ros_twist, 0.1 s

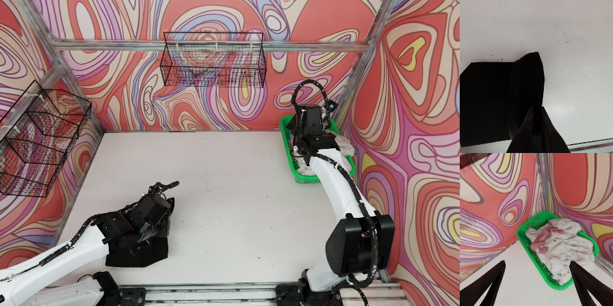R 458 -344 306, 77 -40 -49, -57 -78 -25, 92. L 210 162 128, 52 -10 -85, -6 -100 8, 9. Camera -126 -51 886, 64 -2 -77, -2 -100 1

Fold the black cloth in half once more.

right_twist: {linear: {x: 0.000, y: 0.000, z: 0.000}, angular: {x: 0.00, y: 0.00, z: 0.00}}
right_gripper: {position: 0.092}
left_twist: {linear: {x: 0.000, y: -0.041, z: 0.019}, angular: {x: -0.04, y: 0.00, z: -0.02}}
left_gripper: {position: 0.000}
